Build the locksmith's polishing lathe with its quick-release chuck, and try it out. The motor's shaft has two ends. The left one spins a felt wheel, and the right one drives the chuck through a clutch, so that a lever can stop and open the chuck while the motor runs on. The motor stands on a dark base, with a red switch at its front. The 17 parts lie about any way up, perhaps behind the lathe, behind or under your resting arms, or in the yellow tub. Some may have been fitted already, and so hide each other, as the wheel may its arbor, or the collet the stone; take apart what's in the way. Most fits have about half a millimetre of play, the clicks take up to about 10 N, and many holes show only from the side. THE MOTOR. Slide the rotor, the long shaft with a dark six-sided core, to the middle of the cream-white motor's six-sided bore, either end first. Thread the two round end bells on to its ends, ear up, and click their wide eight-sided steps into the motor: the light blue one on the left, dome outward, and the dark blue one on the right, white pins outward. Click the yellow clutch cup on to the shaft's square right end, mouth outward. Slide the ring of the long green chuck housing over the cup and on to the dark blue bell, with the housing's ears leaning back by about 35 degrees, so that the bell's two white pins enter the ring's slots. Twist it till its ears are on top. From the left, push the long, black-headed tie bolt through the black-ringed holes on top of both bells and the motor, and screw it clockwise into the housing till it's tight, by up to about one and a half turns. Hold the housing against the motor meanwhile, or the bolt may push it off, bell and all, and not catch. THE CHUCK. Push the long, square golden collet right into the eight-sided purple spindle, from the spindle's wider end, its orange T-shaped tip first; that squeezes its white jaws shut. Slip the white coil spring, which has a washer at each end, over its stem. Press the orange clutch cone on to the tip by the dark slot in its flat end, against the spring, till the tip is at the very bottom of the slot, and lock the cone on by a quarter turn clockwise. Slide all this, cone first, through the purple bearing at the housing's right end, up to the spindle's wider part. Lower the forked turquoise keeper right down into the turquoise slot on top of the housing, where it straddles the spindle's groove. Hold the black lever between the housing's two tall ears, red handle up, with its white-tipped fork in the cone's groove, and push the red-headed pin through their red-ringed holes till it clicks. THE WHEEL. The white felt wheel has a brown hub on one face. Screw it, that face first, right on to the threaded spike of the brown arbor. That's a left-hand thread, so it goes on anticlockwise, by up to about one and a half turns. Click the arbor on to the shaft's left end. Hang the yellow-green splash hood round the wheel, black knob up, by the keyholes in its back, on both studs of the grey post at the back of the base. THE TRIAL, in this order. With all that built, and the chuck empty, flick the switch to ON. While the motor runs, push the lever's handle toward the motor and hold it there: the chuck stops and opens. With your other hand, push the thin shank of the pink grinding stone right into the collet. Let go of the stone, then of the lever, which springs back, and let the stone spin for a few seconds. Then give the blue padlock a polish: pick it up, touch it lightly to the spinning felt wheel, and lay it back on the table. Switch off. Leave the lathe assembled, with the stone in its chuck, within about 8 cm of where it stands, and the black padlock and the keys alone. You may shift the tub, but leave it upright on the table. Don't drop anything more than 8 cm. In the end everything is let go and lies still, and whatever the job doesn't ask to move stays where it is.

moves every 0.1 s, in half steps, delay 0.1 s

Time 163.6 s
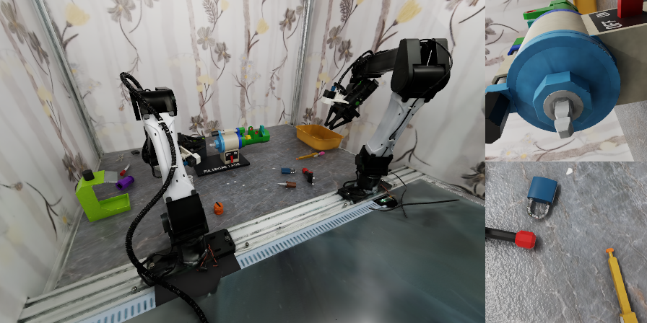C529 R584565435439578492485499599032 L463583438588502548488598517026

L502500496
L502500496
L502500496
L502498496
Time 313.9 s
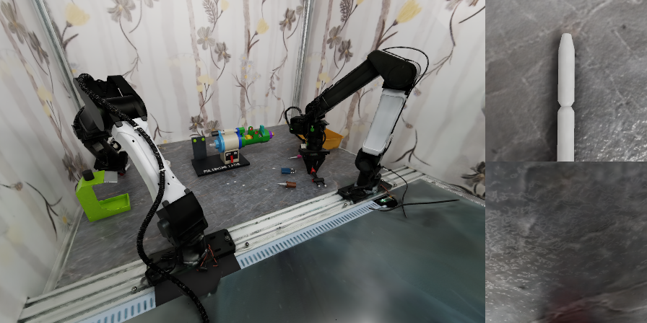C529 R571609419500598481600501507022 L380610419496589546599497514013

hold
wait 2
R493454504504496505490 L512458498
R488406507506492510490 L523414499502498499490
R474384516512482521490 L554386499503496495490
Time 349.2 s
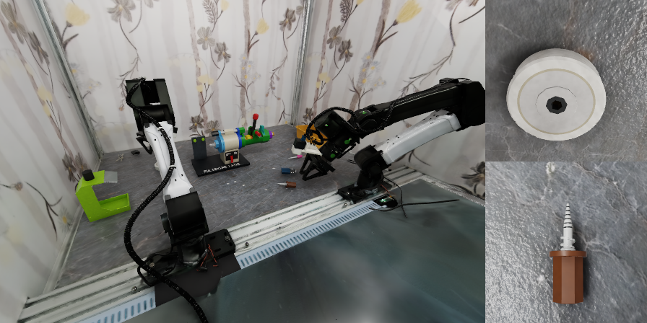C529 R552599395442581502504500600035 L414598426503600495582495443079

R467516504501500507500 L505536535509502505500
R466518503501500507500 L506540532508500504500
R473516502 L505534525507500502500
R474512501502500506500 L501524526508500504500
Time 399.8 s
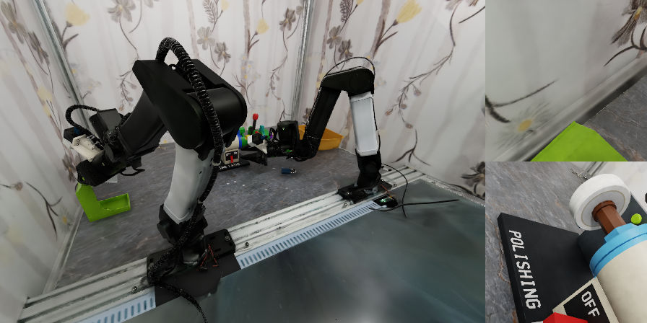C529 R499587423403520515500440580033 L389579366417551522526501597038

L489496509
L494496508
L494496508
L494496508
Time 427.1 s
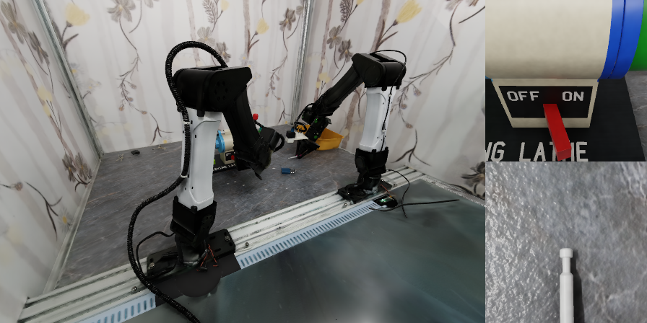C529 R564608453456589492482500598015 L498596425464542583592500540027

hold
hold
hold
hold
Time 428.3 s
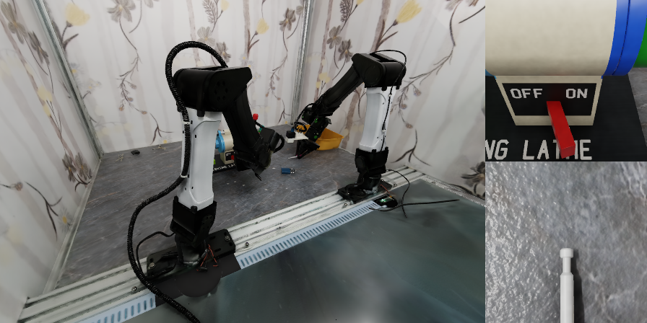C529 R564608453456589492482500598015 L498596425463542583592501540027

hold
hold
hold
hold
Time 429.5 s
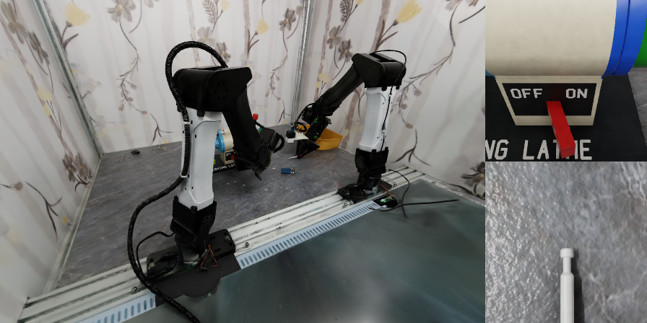C529 R564608453456589492482500598015 L498596425463542583592501540027

hold
hold
hold
hold
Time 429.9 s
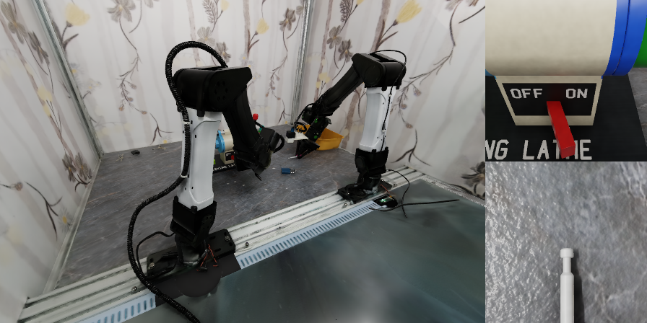C529 R564608453456589492482500598015 L498596425463542583592501540027

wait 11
R504502499
R504502499
R504502499
R504502499
hold
R504502499
hold
hold
R504502499
hold
R504502499
R504502499
R504502499
R504502499
R504502499
R504502499
R504502499
R504502499
R504502499
R504502499
R498470507511498504490 L502462509497514503500
R493438516520494509490 L504426517493528504500
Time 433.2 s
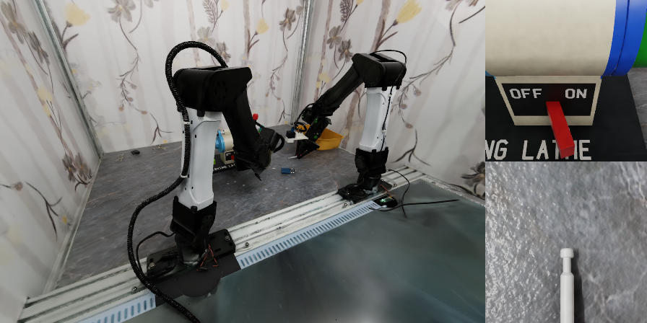C529 R564608453455589492482500598015 L498596425465543583592501539027

R487430529536492515490 L508402525490542506500
R484434537545490517490 L510398531489548509500
R482450538549488519490 L520418533485554513511
R481460542551486520490 L527432532482558515511
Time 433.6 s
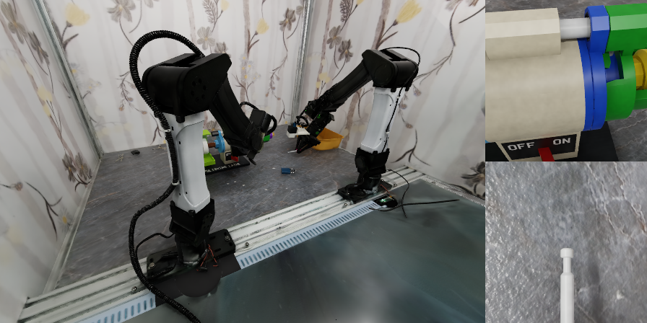C529 R563601455451587505480483596015 L498581429480544587598501522030

R477456550555486522490 L527438529482560515507
R472446557559484524490 L529436528485560513500
R472440560561484527490 L530434527486560512500
R470436561563484528490 L532434526488560510500
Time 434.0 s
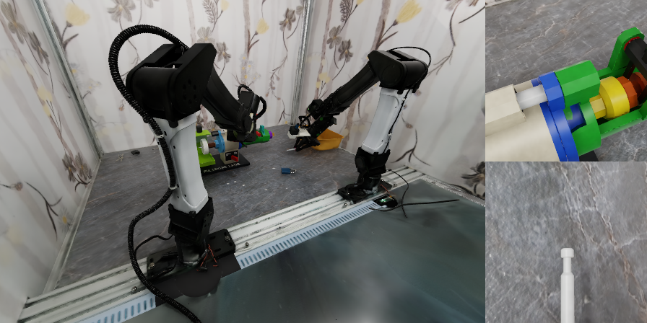C529 R562599458444581520475461589015 L500573435500552586600506497036

R470436561564484527490 L532436523488562510500
R472432563566484529490 L531440521488562510500
R473426564567484527490 L529448520486562509500
R473422564568484529490 L529460520485562510500
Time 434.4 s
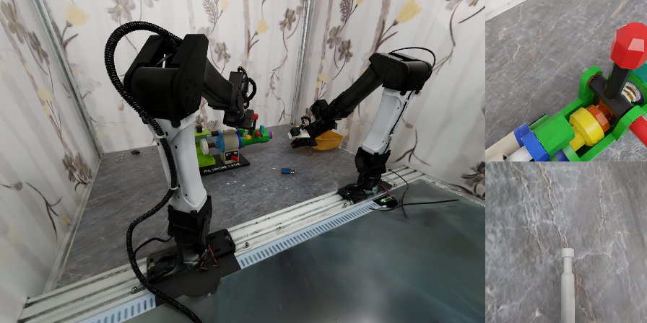C529 R559597463435569533475440576015 L502562440519555581595509471036

R473418564570484528490 L530476517482562510500
R473420561570484528490 L531480516484562508500
R461426550566484526490 L530480514484562508500
R451428541562486524490 L529480513485562507500
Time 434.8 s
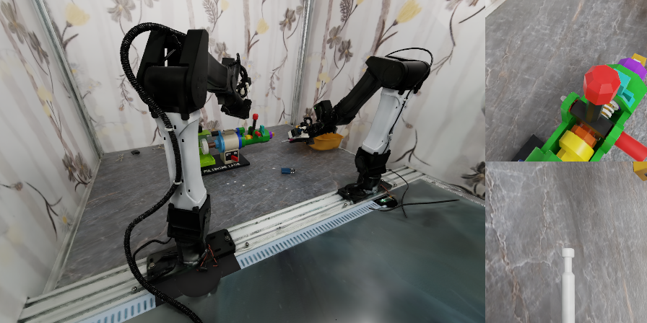C529 R556593469427553543477421558015 L504557445536562570584510447036

R459432532551490520490 L524488501488546505500
R468434527540492516490 L522492498487546503500
R484442524529496513490 L523494499485550504500
R487452519522496510490 L522488513487554503500
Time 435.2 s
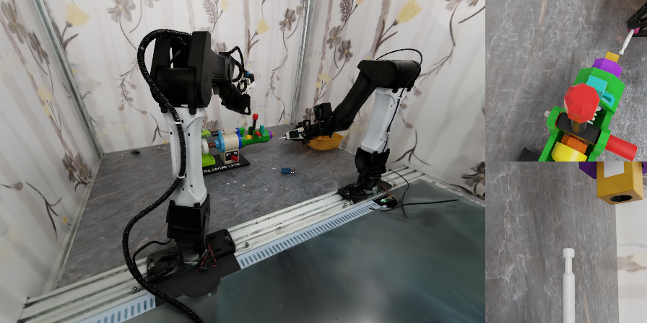C529 R552589471423542548480413545015 L507555448548567557571509430036

R489460515515496508490 L518496509487552503500
R490464513514496507490 L516506492486544502500
R492470512511498507490 L516512484486538502500
R495474512509500505490 L514514483487532500500
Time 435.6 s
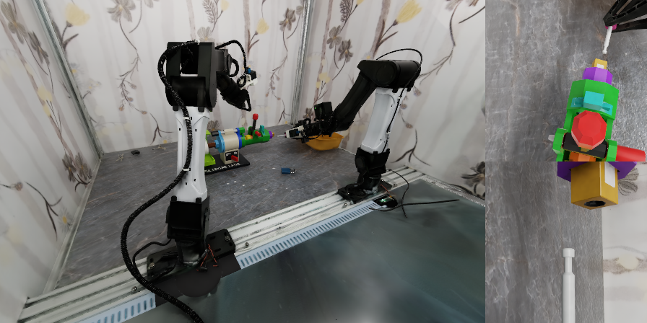C529 R552587471422539549481411541015 L508554451556570544556508417036

R496480511508500504490 L512514490489530499500
R496486508 L510516494487530497500
R499490506 L508514494489526496500
R500496503 L507510489491520495500
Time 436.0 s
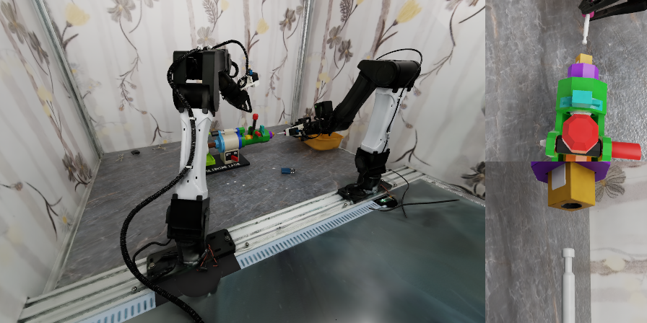C529 R551584473421536550483409538015 L509556453559572536545507411036

L507506481491514495500
L507498484495510494500
L508496488496508493500
L508498491496506493500
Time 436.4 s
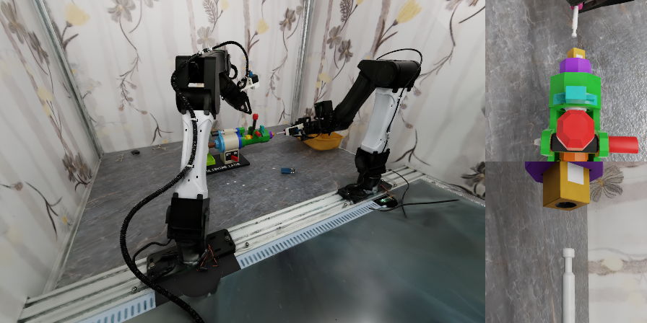C529 R551584473421535550483409538015 L509557452560574532542505409036

L505498493496504495500
L503498497
hold
hold
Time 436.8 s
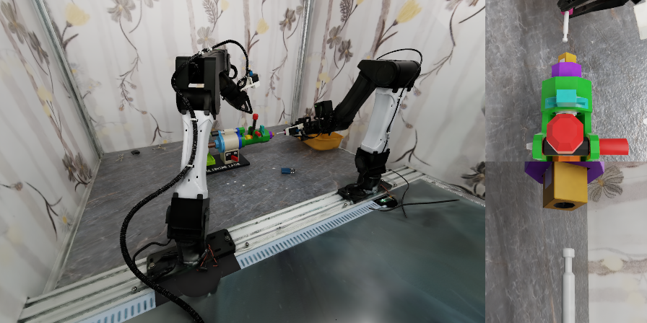C529 R551584473421535550483409538015 L510556451562572529540503408036

hold
hold
hold
hold
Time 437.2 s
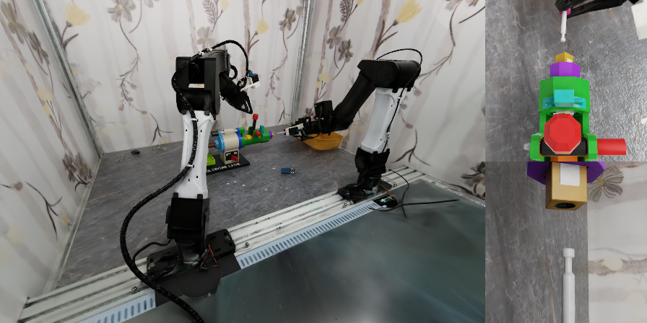C529 R551584473421535550483409538015 L510556450562573529540502408036

hold
hold
hold
hold
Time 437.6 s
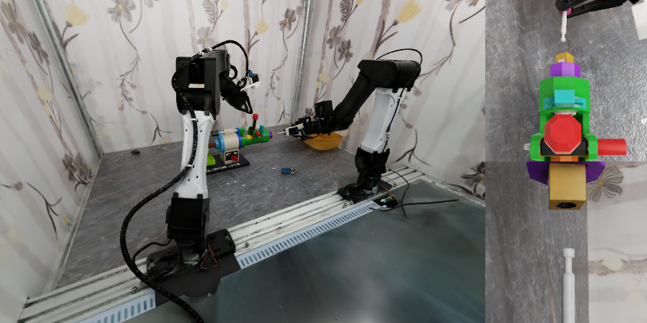C529 R551584473421535550483409538015 L510556451562572529540502408036

hold
hold
hold
hold
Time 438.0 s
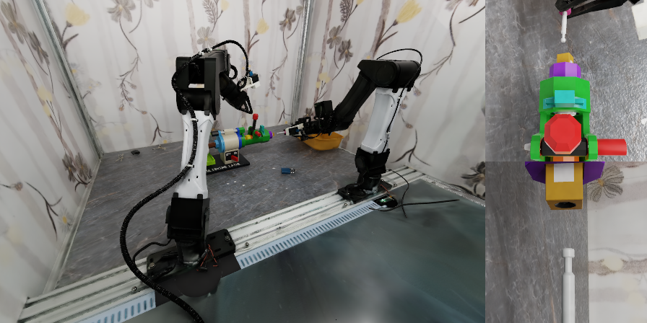C529 R551584473421536550483409538015 L510556451562572529540502408036

hold
hold
hold
hold
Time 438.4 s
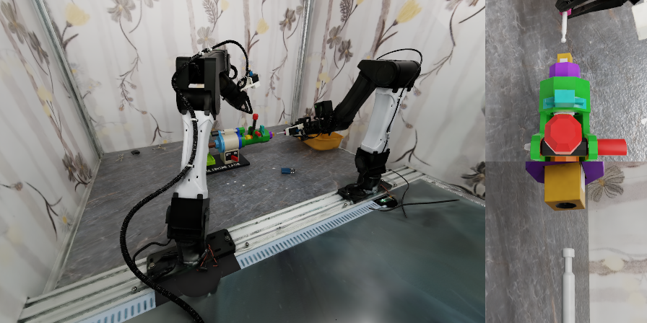C529 R551584473421536550483409538015 L510556451562572529540502408036

hold
hold
hold
hold
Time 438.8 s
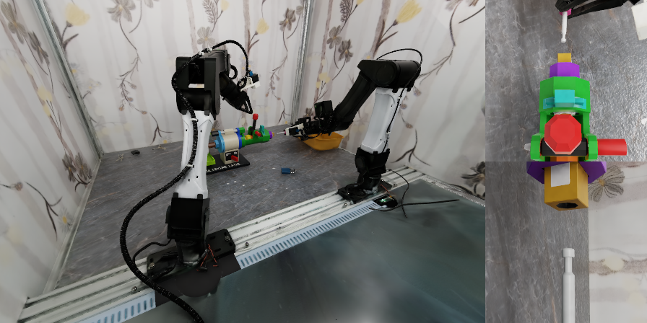C529 R551584473421536550483409538015 L510556451562572529540502408036

hold
hold
hold
hold
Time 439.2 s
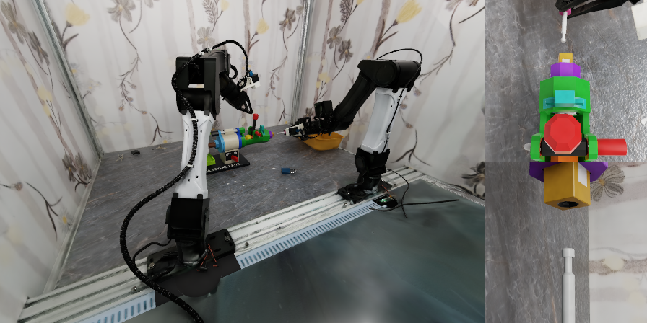C529 R551584473421536550483409538015 L510556451562572529540502408036

hold
hold
hold
hold
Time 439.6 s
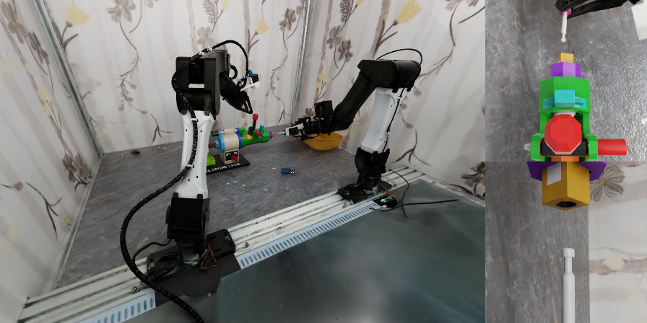C529 R551584473421536550483409538015 L510556451562572529540502408036

hold
hold
hold
hold
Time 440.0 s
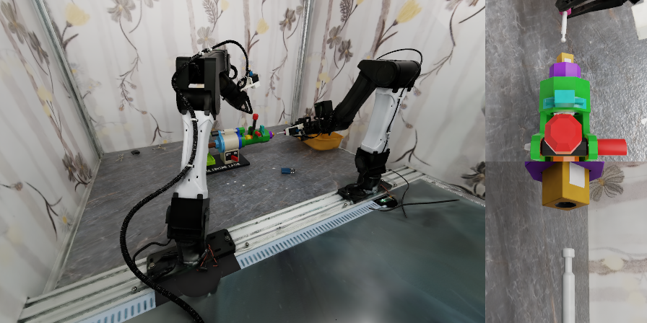C529 R551584473421536550483409538015 L510556451562573529540502408037

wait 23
L516510507
L529516513
L537522516
L532522510
L528520508
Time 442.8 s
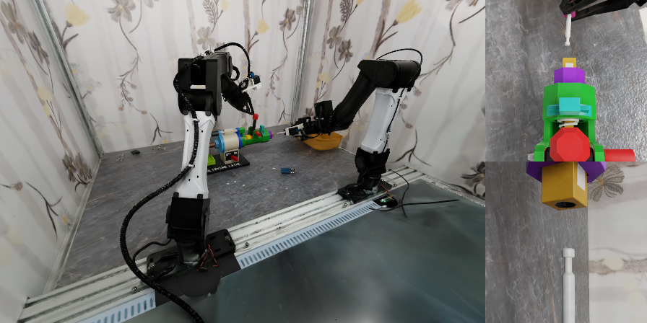C529 R551584473421536550483409538016 L512558452562573530540503409037

L519516507
L518520509
L518526506
L518530503
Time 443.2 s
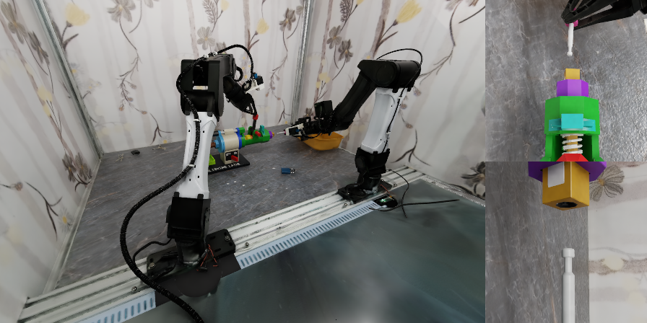C529 R551584473421536550483409538016 L515559455562572531540505409037

L518530500494500499500
L517530502
L516528500
L513524500
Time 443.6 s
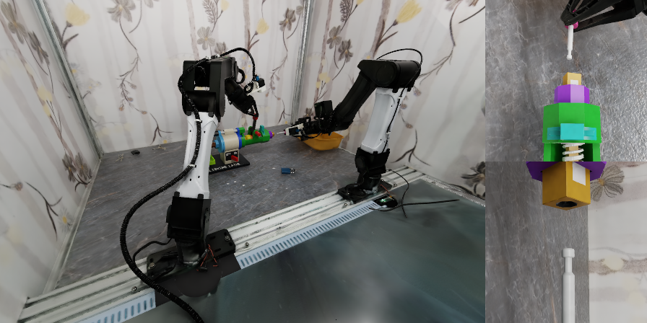C529 R551584473421536550483409538016 L517561455562572531540504409037

L510522497
L507518496
L507518496
L506516495
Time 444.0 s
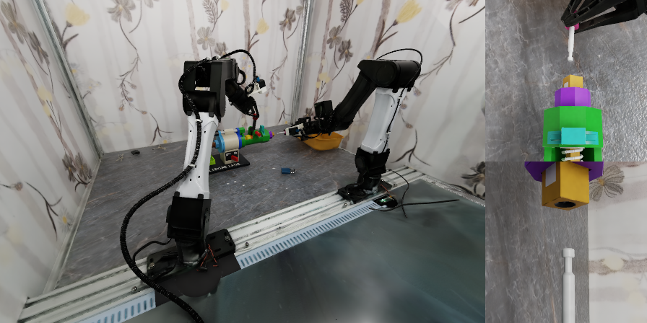C529 R551584473421536550483409538016 L517562456563572531541504409037

L506516495
L506516495
L505512496
L502506499
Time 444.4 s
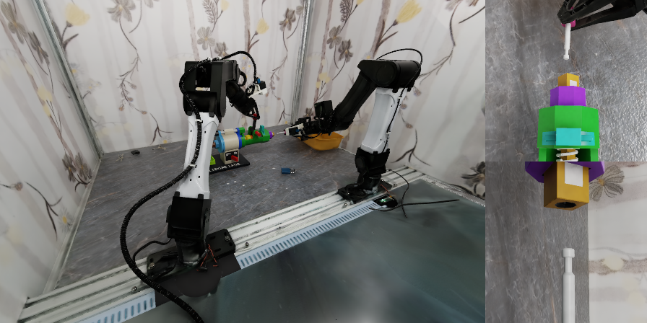C529 R551584473421536550483409538016 L518564455562572530540503409037

hold
hold
hold
hold
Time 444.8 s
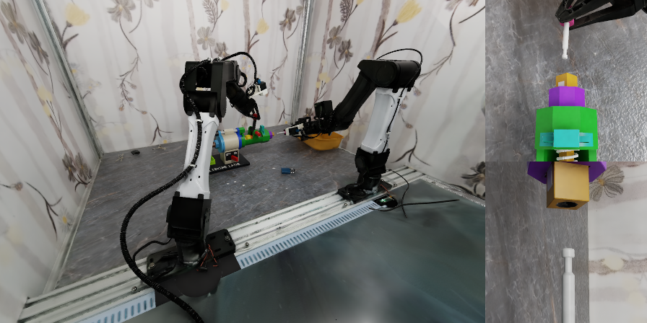C529 R551584473421536550483409538016 L518564455562572530540503409037

L500500500500500500463
L500500500500500500463
L500500500500500500479
L500500500500500500479
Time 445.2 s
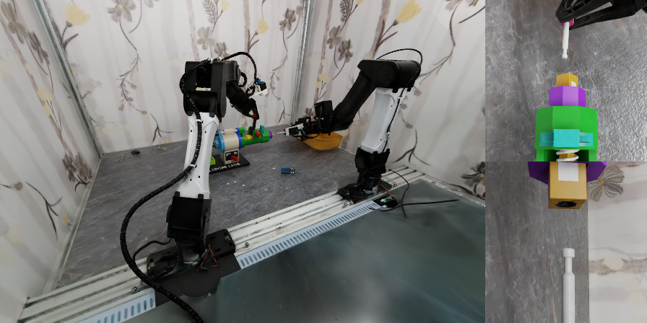C529 R551584473421536550483409538016 L518564455562572530540503409022

L500500500500500500479
hold
hold
hold
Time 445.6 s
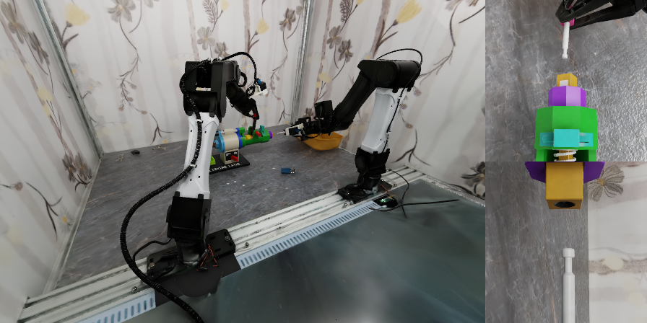C529 R551584473421536550483409538016 L518564455562572530541502409022

hold
hold
hold
hold
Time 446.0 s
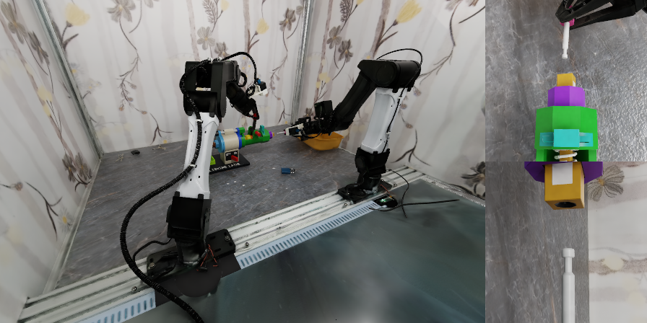C529 R551584473421536550483409538016 L518564455562572530541502409022

hold
L485508497495496504490
L471514493491492508490
L471514493491492508490
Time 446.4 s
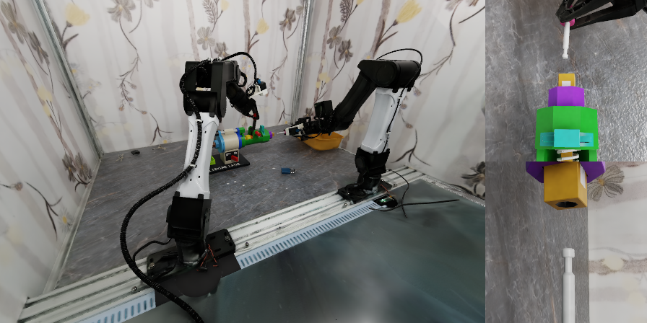C529 R551584473421536550483409538016 L518564455562572530541502409022

L465520490488490510490
L457524489486488512490
L451528489485488513490
L447530487483486514490
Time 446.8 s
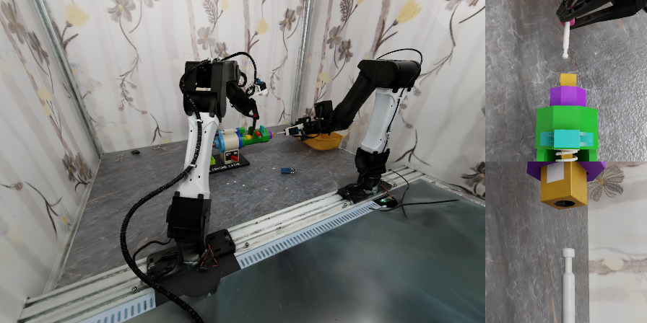C529 R551584473421536550483409538016 L518564455562572530541502409022

L449530485483486514490
L446528485486486509490
L444526486490486501490
L443526485493486495490
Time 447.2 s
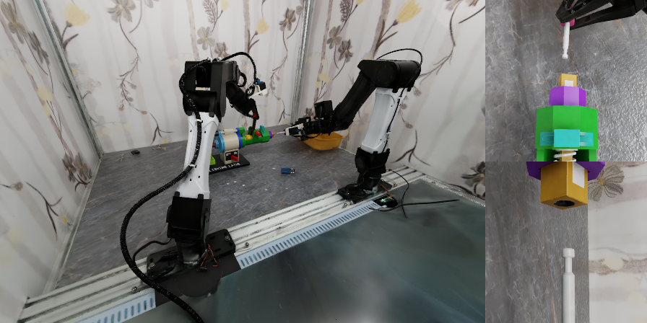C529 R551584473421536550483409538016 L518564455564570530541502409022

L444526486495486491490
L446524488495486491490
L445524491495486491490
L445524491494486490490
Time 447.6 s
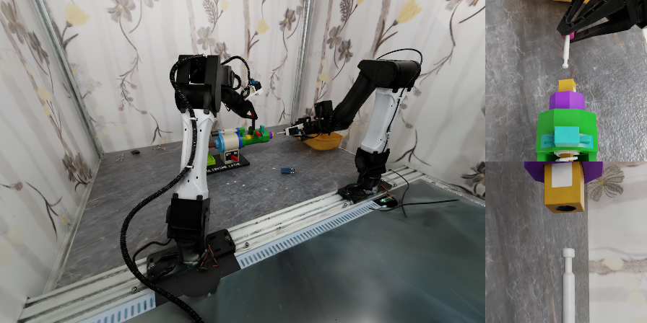C529 R551584473421536550483409538016 L517563454571562534541503409022

L447524492495486488490
L450524493493486495490
L454524494488486502490
L455524496487484506490
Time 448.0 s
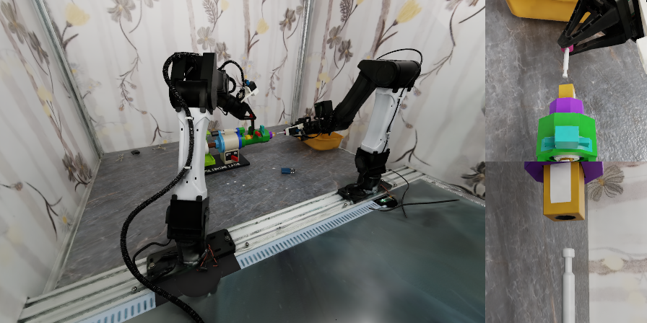C529 R551584473421536550483409538016 L515563454577553536541502409022

L456526495486484509490
L456526495486486509490
L456526495486486509490
L456526495486486509490
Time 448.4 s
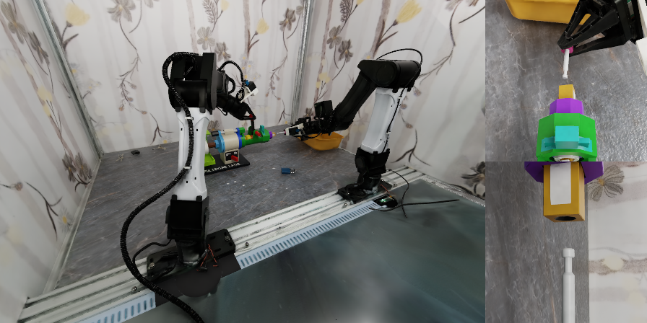C529 R551584473421536550483409538016 L515563454577553536541502409022

L456526495485484510490
L458524496485486510490
L458526496485486510490
L459524495485486510490
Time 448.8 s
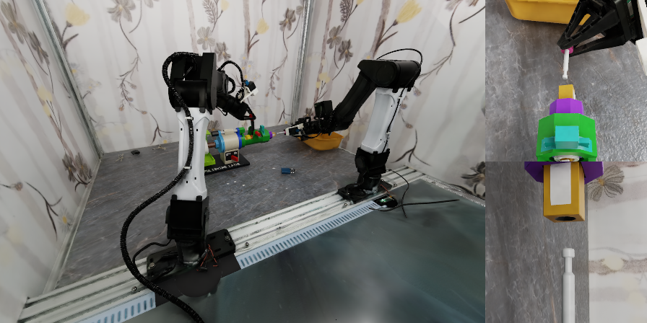C529 R551584473421536550483409538016 L515563454577553536541502409022

L458524496485486510490
L459524495485486510490
L459524495485486510490
L458524496485486510490
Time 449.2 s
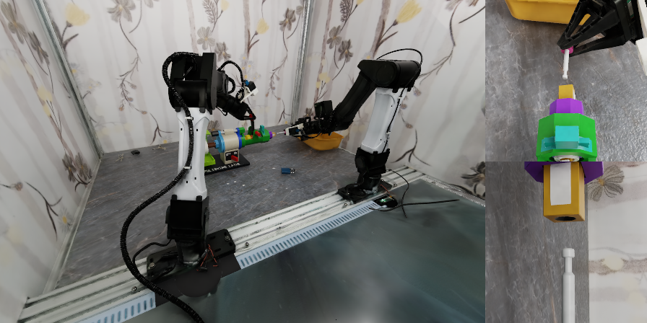C529 R551584473421536550483409538016 L515563454577553536541502409022

L458524496485486510490
L458524496485486510490
L458524496485486510490
L459524495485486510490
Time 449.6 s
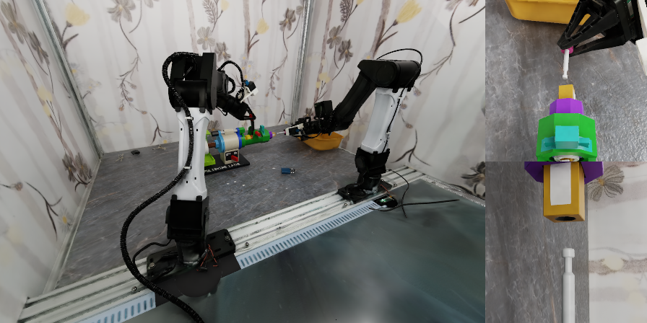C529 R551584473421536550483409538016 L515563454577553536541502409022

L458524496485486510490
L458524496485486510490
L459524495485486510490
L459524495485486510490
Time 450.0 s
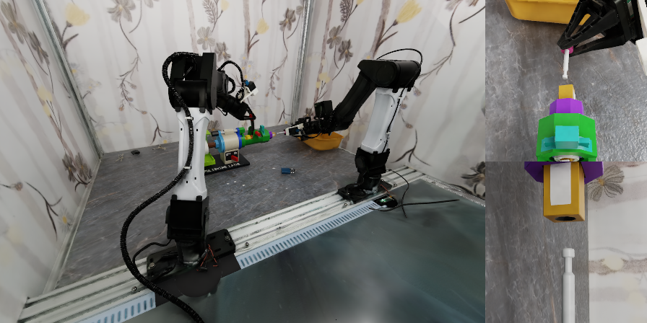C529 R551584473421536550483409538016 L515563454577553536541502409022

L458526496485486510490
L458524496485486510490
L459526495485486510490
L458524496485486510490
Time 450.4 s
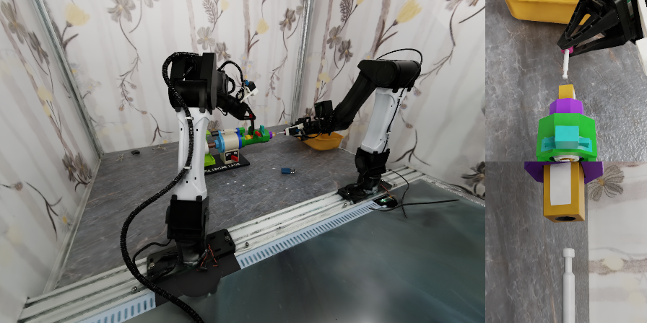C529 R551584473421536550483409538016 L515563454577553536541502409022

L458524496485486510490
L459526495485486510490
L459524495485486510490
L459526495485486510490
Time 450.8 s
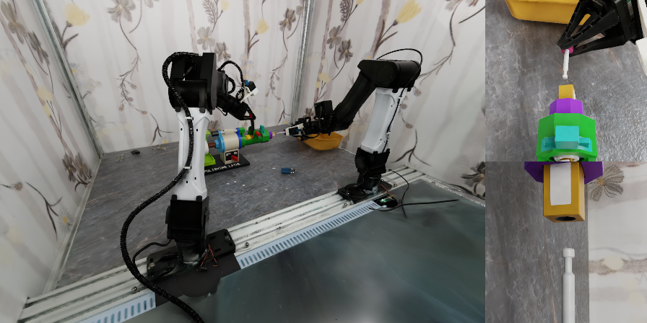C529 R551584473421536550483409538016 L515563454577553536541502409022

L458524496485486510490
L459524495485486510490
L458524496485486510490
L458524496485486510490
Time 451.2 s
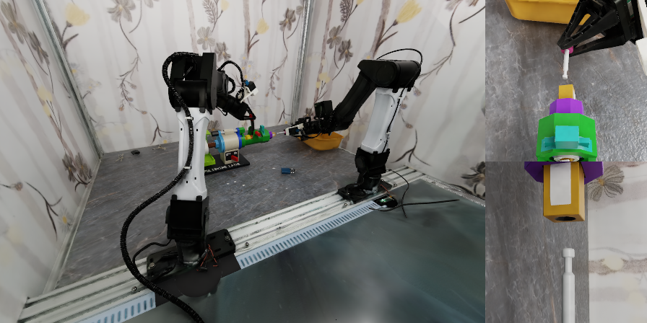C529 R551584473421536550483409538016 L515563454577553536541502409022

L458524496485486510490
L459524495485486510490
L459524495485486510490
L458524496485486510490
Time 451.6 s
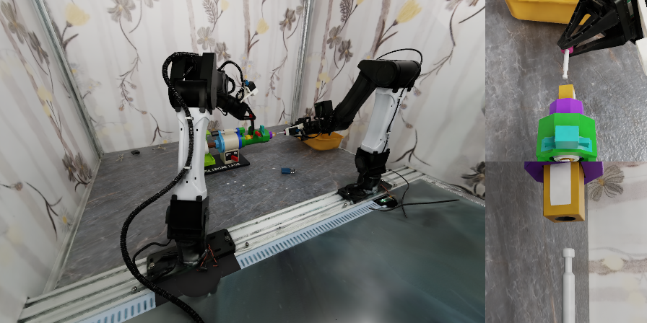C529 R551584473421536550483409538016 L515563454577553536541502409022

L458526496485486510490
L458526496485486510490
L459524495485486510490
L459524495485486510490
L459524495485486510490
L458526496485486510490
L458524496486486509490
L459524495485486510490
L459526495485486510490
L459526495485486510490
L458524496485486510490
L459526495485486510490
L459524495485486510490
L459524495486486509490
L458524496485486510490
L459524495485486510490
L459524495485486510490
L459526495485486510490
L459526495485486510490
L459526495485486510490
L459524495485486510490
R497500500500498500490 L454524494490484506490
R496500498498496501490 L448522494491484502490
R493500498 L444522495493484498490
R492502496498492501490 L441520497493484495490
R492502496498490501490 L443520498492484499490
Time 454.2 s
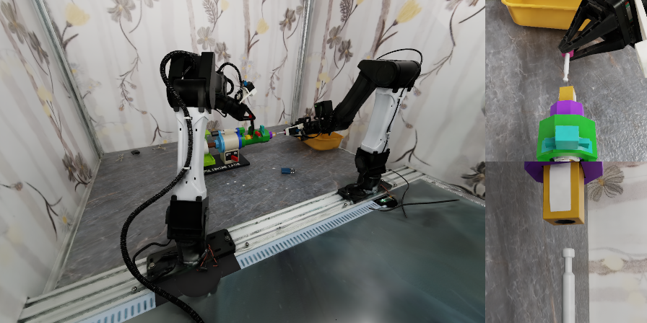C529 R551584473421536550483409538016 L515563453579548537541503409022

R489502496497490500490 L446520498490484503490
R492506496497492500490 L446520498487482506490
R495510497496494498490 L448520500488482507490
R496512495496494498490 L448520500486482509490
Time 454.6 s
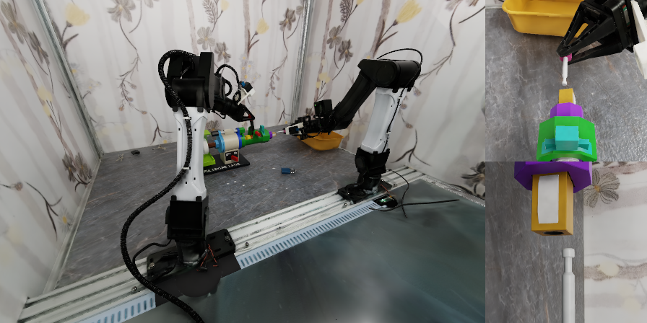C529 R550583473419534548483408536016 L514563453581545537541503409022

R496512495496496498490 L448520500486482509490
R497512497 L448520500486482509490
R497512497 L448520500486482509490
R497510497 L448520500486484509490
